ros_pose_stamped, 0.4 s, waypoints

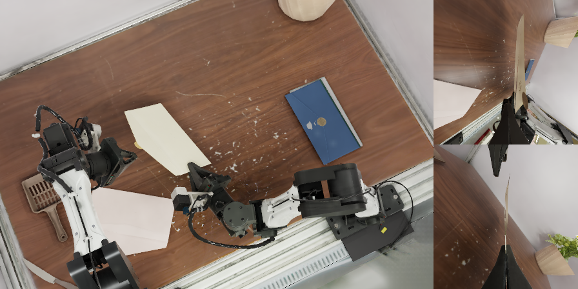R 271 59 119, 97 21 -12, 22 -59 78, 2. L 345 181 170, 7 -72 -69, 21 -66 72, 0. Camera -50 149 1398, 26 -13 -96, -43 -90 0
right_pose: {position: {x: 0.2714, y: 0.0595, z: 0.1190}, orientation: {x: 0.633, y: 0.396, z: 0.627, w: 0.223}}
right_gripper: {position: 0.0017}
left_pose: {position: {x: 0.3452, y: 0.1808, z: 0.1705}, orientation: {x: 0.912, y: 0.110, z: -0.011, w: 0.395}}
left_gripper: {position: 0.0000}

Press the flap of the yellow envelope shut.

right_pose: {position: {x: 0.2694, y: 0.0622, z: 0.1242}, orientation: {x: 0.645, y: 0.369, z: 0.639, w: 0.198}}
right_gripper: {position: 0.0000}
left_pose: {position: {x: 0.3573, y: 0.1447, z: 0.1734}, orientation: {x: 0.905, y: 0.120, z: -0.008, w: 0.409}}
left_gripper: {position: 0.0311}
